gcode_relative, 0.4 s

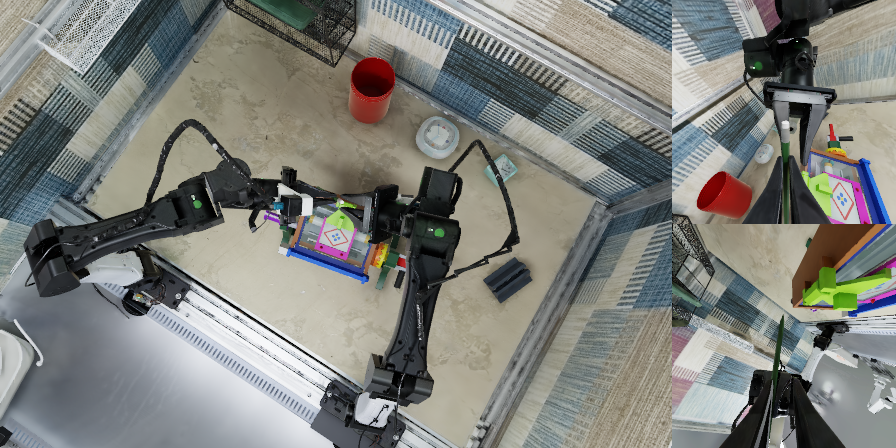R 350 -39 301, -11 86 -50, -78 -39 -49, 23. L 335 -6 330, 51 -85 -15, -82 -42 -39, 6. Camera 163 -126 1189, 16 9 -98, 53 -85 0

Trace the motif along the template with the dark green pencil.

T1 G91 G1 X0.0 Y0.0 Z0.0 A0.0 B0.0 C0.0 S23.2
T2 G91 G1 X-10.2 Y-5.0 Z-4.2 A-0.6 B-2.7 C-1.9 S0.0
